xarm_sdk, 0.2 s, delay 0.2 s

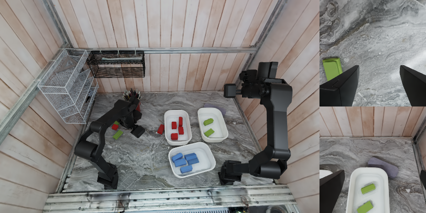R 302 -333 378, 74 0 -67, 0 -100 0, 86. L 265 211 96, 6 1 -100, -65 -75 -5, 46. Camera -199 56 875, 64 -2 -77, -3 -100 0
right.set_servo_cartesian([302.2, -332.7, 377.7, -179.9, -47.9, -0.1])
right.set_gripper_position(850)
left.set_servo_cartesian([265.3, 211.5, 96.2, -177.2, -2.1, -41.0])
left.set_gripper_position(450)

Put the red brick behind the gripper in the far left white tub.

left.set_servo_cartesian([323.8, 316.8, 85.0, -181.4, -0.2, -24.0])
left.set_gripper_position(449)
